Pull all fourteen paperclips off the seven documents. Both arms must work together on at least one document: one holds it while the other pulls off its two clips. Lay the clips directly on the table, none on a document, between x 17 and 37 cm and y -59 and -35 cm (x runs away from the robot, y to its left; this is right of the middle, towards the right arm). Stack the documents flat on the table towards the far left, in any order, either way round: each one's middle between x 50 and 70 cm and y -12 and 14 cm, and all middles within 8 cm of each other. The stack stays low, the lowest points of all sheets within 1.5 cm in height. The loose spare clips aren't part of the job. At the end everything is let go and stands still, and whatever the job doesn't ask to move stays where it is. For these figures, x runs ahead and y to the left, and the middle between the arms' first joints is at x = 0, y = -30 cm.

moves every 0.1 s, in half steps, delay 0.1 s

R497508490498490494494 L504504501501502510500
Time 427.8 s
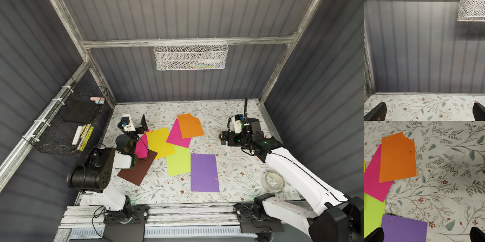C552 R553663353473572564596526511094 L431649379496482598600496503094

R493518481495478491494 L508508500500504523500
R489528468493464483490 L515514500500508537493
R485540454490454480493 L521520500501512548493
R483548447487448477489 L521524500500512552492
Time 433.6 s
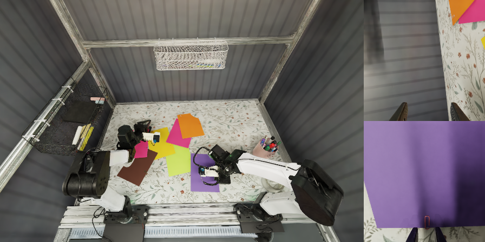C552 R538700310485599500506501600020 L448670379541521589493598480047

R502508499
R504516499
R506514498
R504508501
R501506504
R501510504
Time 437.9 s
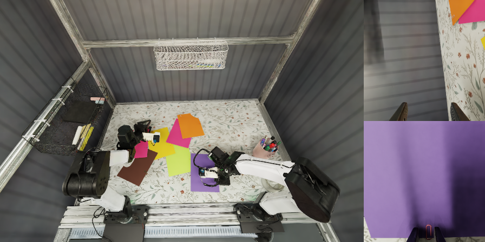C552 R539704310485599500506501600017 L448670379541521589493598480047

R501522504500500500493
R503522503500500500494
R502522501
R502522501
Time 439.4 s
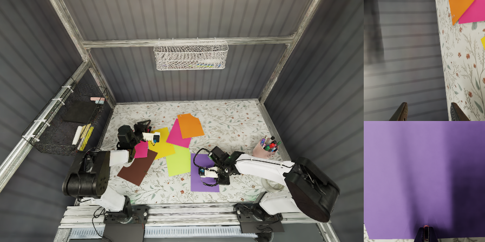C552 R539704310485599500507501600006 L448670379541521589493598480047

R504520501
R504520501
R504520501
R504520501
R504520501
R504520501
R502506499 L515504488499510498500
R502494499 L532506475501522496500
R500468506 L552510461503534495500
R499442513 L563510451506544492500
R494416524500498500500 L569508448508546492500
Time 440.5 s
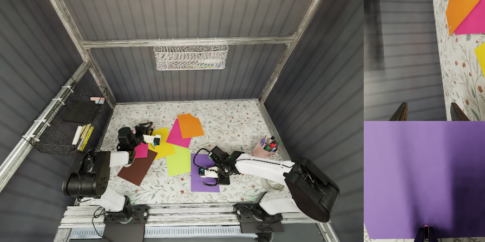C552 R539703310485599499507502600006 L452671375550520584493598480047

R496402532 L569512448509548493500
R504420522 L557514459505540495500
R507430527 L552516463503538495505
R507436533495492497500 L552516461503536497505
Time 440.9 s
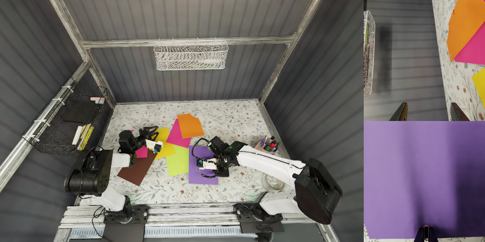C552 R536691316484599502507500600006 L460671368567514573494599486048

R503432547498492499500 L551520459503536497500
R497436551498490499500 L557526451503540495500
R500442544495490497500 L562526448503546495500
R502462524493490498500 L569526442505550495500
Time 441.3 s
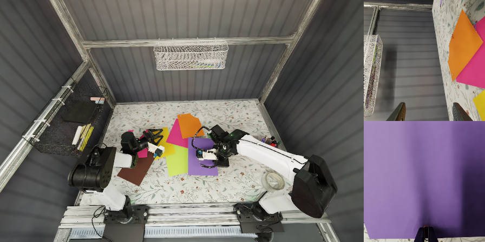C552 R535681325484599503506498600006 L468672362579511560495599489052

R507478509494492500500 L570522439504552493500
R508490492494494500500 L570522437506552492506
R506492492494496500500 L568520438506552492506
R503492495 L573518441506552492500
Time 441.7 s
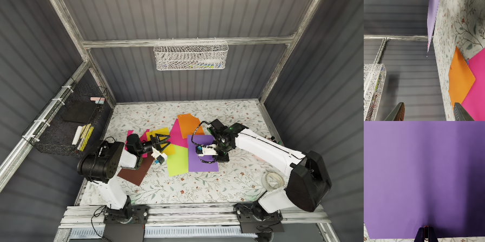C552 R535678328486599501503499600006 L478675353592506538497600492056

R501492498 L577514448506550490500
R499492498 L555510466504536493500
R498494501 L557514472502532493500
R498496499 L562514477503530495500
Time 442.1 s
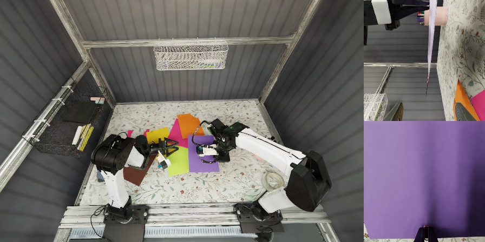C552 R536678327486599500502501600006 L489677345599501515500600496057

L558518484501526496500
L559518488498518499500
L549516497494508500500
L547516504494502502500
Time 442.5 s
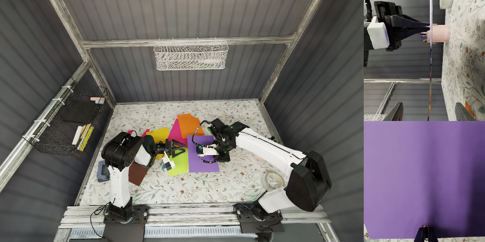C552 R536677327485599499502501600006 L498677342600498501502600500057

L537518506492498502500
L530524512490494503500
L525526516488492503500
L525526516489492505500
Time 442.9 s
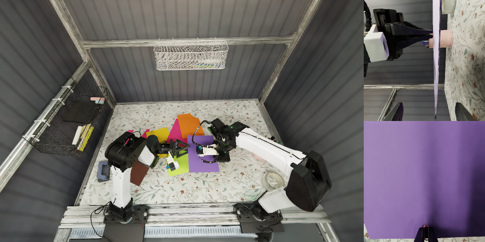C552 R536677327485599499502501600006 L504676340600497498503600501057

L523524516491492505500
L523524516491492505500
L521524517491494505500
L521526515491494505500
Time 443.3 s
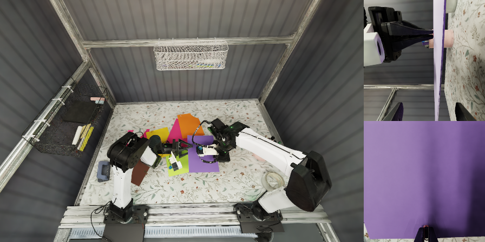C552 R536677327485599499502501600006 L507676340600496498504600501057

L514528515491494505500
L510530514489494505500
L506530515489494505500
L506528513491494505500
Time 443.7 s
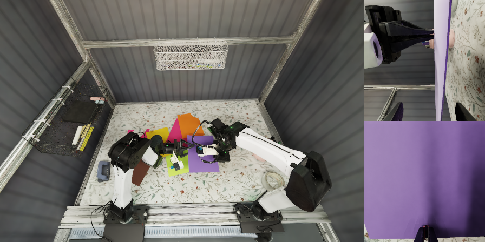C552 R536677327485599499502501600006 L509676341600496499504600501057

L506528513491494505500
L506528513491494505500
L505524509491496505500
L502514508495498504500
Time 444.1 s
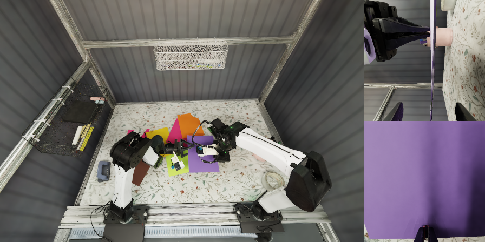C552 R536677327485599499502501600006 L509678342600497500503600499057

L501506504
hold
hold
hold
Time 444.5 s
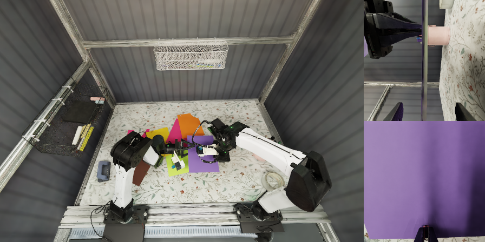C552 R536677327485599499502501600006 L510679342600499501501600497057

hold
hold
R501500502501500504500 L499498498500500500479
R499500502500500508500 L499498498500500500479
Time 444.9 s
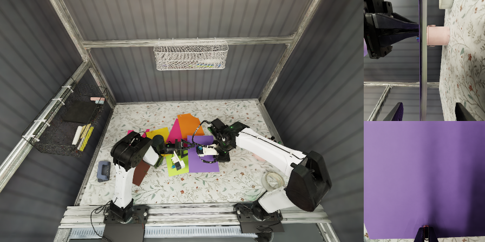C552 R536677327485599499502501600006 L510680342600499501501600497053

R500500500501500510500 L499498498500500500488
R499500496499498513500
R500502492498498509500 L499498498500500500464
R501502489498496507500 L499498498500500500464
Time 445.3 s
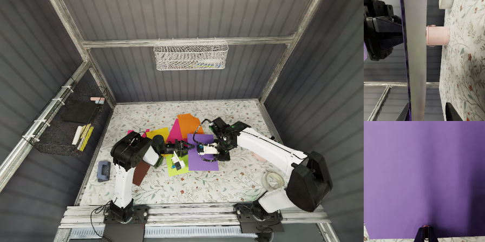C552 R535677328481598500503501600006 L510680342600499501501600497026

R501502489 L499498498500500500485
R499500490
R499500490
R500500492
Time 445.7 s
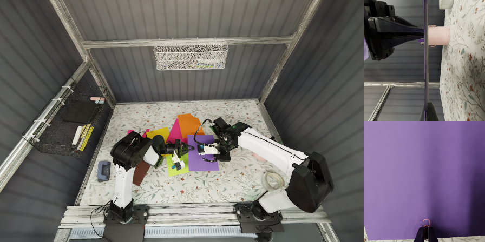C552 R536677328480598500503501600006 L510679342600499501501600497000

R500506494498500501509
R499512496499500496500
R499516496
R501520498500502492500 L499496502
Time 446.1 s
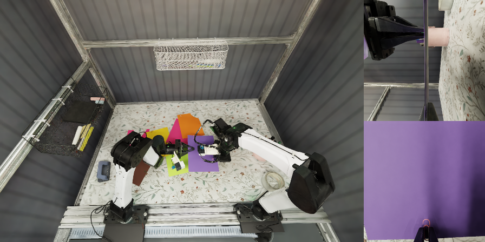C552 R536678328479598499502501600007 L510680342600499501501600496000

R516518500500502492506 L499496502
R529516500500502492500 L501494502
R544512500500502492500 L501492502
R553512498498502492500 L501490502
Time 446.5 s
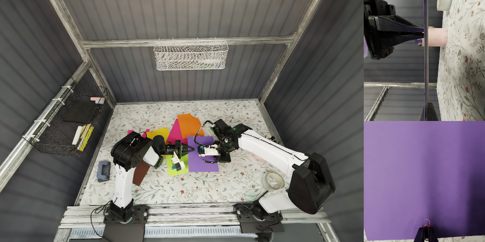C552 R536679327478598500501501600007 L510681341600500501500600495000

R569512496497502488500 L499490502
R586514495498502484500 L497492503
R598526510496514478500 L496494501
R606538525493528473500 L493498498
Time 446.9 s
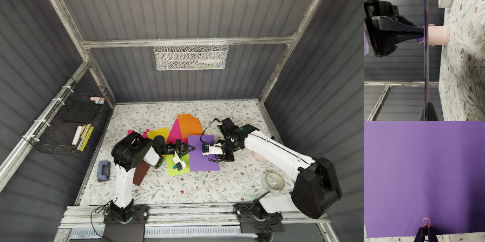C552 R541678329472596501503499600006 L510680342600499502501600497000

R584546541492536479500 L499496496
R569550554491540484500 L504498493
R550544546494532487500 L505498495
R548542555497536488500 L503500497
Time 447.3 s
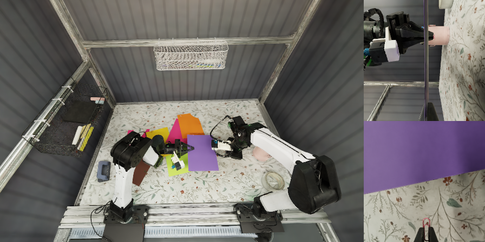C552 R553683335478598502520502598006 L509680342600499502501600497000

R550540563499542490500
R543534557499536490500
R541532557501542489500
R537526558504546491500
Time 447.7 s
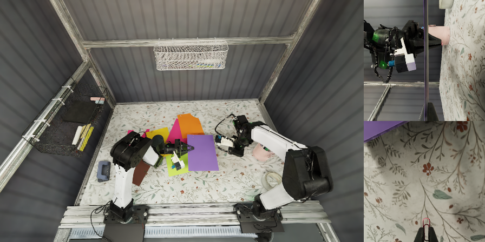C552 R559689341480598503536504593006 L509679342600499501501600497000

R533526553502554491500
R532528547499558490500
R528526542499560490500
R525526539499562490500
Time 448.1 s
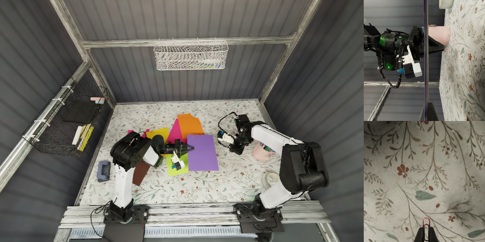C552 R562692346482598507555504583006 L509679342600499501501600497000

R529526538499564490500
R528528536499564490500
R530530533499564490500
R529532531499566490500
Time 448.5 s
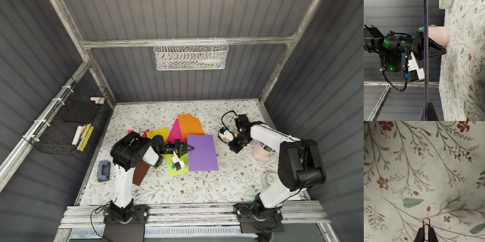C552 R564694350485598510575505565006 L509679342600499501501600497000

R531534529497566490500
R530536527497564490500
R528530519497550490500
R526530518497540490500
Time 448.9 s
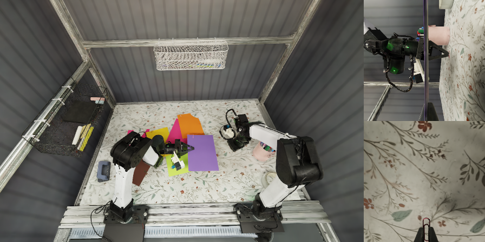C552 R566697353489598513590505543006 L509679342600499501501600497000

R523530516497534490500
R522530513497526490500
R519530509497520490500
R519530509499514490500
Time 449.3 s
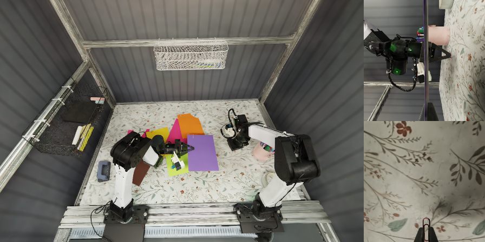C552 R567699355490599514595506531006 L509679342600499501501600497000

R518536505499510490500
R517536502497508490500
R517530502497508490500
R518524505497508490500
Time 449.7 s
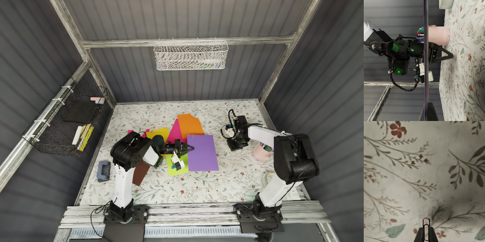C552 R567701355490598514595506530006 L509679342600499501501600497000

R518520505497508490500
R518522503497508490500
R517520502497508490500
R515516502497506490500
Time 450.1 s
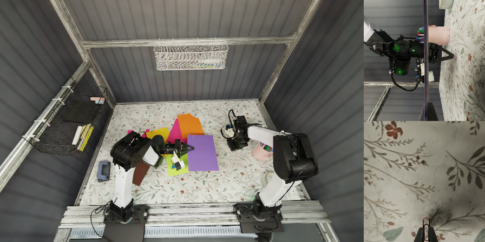C552 R568702355491599514596505528006 L509679342600499501501600497000

R511510501498504492500
R506504500
hold
hold
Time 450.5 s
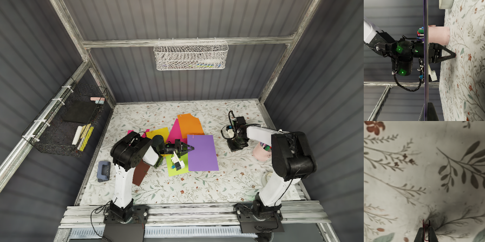C552 R569704355495599513597502526006 L509679342600499501501600497000

hold
hold
hold
R498498501501500502514
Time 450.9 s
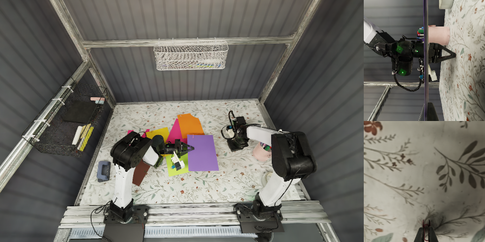C552 R569704355495599513597501526006 L509679342600499501501600497000

R498498501501500502511
R498498501501500502506
hold
hold
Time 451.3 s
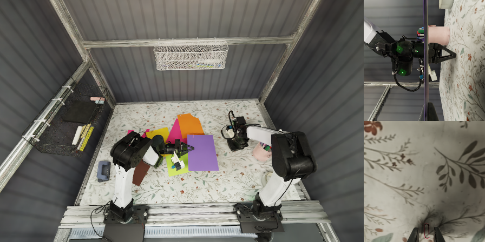C552 R569704355495599513597501526018 L509679342600499501501600497000

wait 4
R497466503
R495432504500502500500
R486390510502510501500
R480360510506516500500
R470352504504520501500
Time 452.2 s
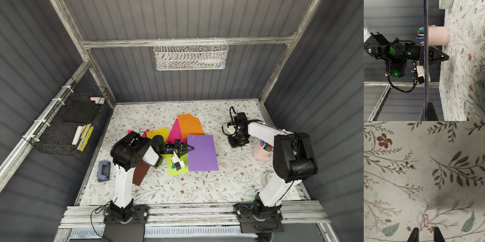C552 R569695358495599515597501523017 L509679342600499501501600497000

R465358493500520500500
R452388484496520499500
R440412479493520498500
R425448477493518496500
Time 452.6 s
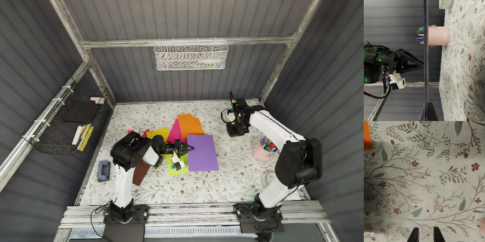C552 R561673362494598521599503516017 L509679342600499501501600497000

R420474480493516496500
R423498486492516494500
R425510492492516494500
R423506498496516495500
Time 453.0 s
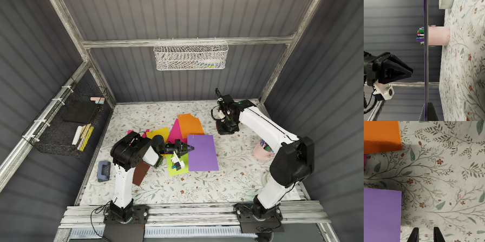C552 R546668360495598519599503512017 L509679342600499501501600497000

R420500503501514496500
R447498504501512496500
R447500504501512496500
R443502503500512494500
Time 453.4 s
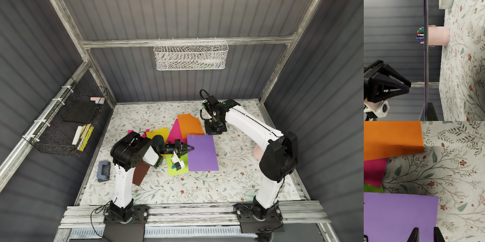C552 R533668360495598518600504508017 L509679342600499501501600497000

R424502504500512494500
R442504499501508496500
R452506499501508496500
R465508499500510494500
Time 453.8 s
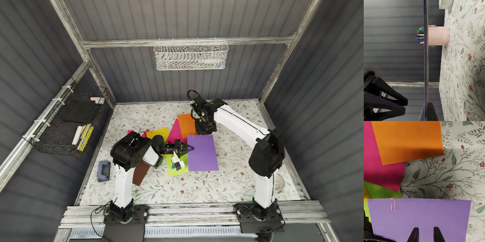C552 R522668361495598519600504505017 L509679342600499501501600497000

R458508505502508493500
R457510501500506494500
R474508497500504494500
R485510498500504494500
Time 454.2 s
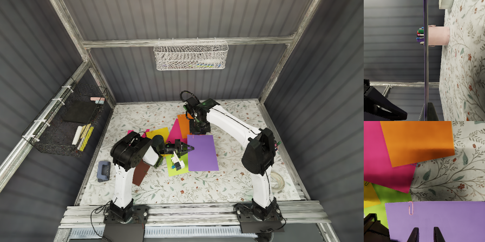C552 R514669362496598519600504502017 L509679342600499501501600497000

R489512499500504494500
R485514500502502493500
R484514500502500493500
R484514500
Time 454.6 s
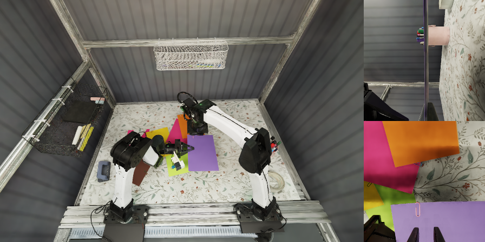C552 R512671361497598518600503501017 L509679342600499501501600497000

R485510504
R485510504
R488508503
R495506504
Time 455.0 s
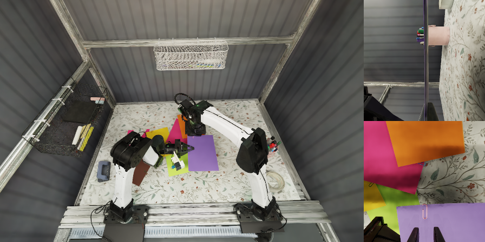C552 R510672361497598518600503501017 L509679342600499501501600497000

R499504502
R499504504
R499504504
R499504504
R499504502
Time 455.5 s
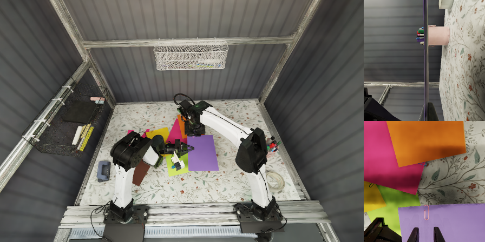C552 R509672361498598519600502501017 L509679342600499501501600497000

hold
hold
hold
hold
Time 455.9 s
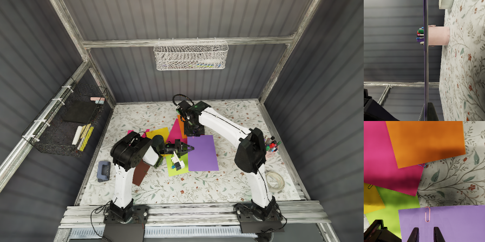C552 R509673361499598520600501501017 L509679342600499501501600497000

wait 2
R504512499498504501500
R508524500498508501500
R508524500498506501500
R508520500
R505512503
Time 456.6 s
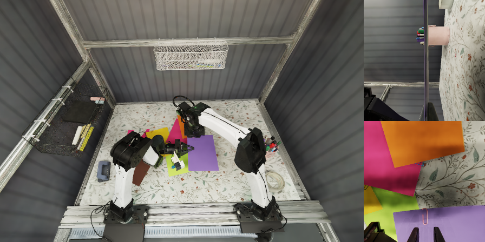C552 R510675361501598518600500499017 L509679342600499501501600497000

R504514505
R505520503
R505522503
R505522503
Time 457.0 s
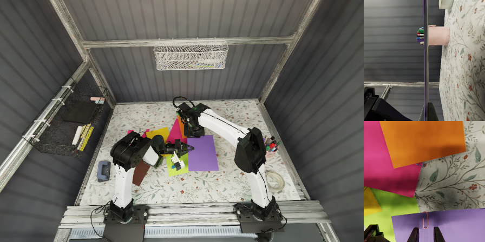C552 R510677361501598518600500499017 L509679342600499501501600497000

R505522503
R505516503
R505516503
R505518503 L500494500
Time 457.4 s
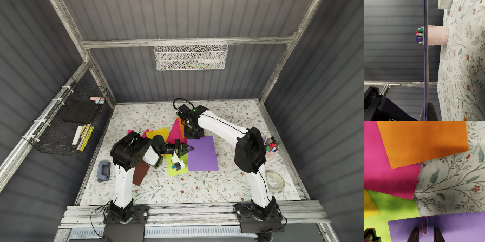C552 R510679361501598518600500499017 L509680342600500502500600495000

R505516503 L500492500
R507514502 L502490499505500496500
R507514502 L502488499507502496500
R506514500 L502488499507502496500
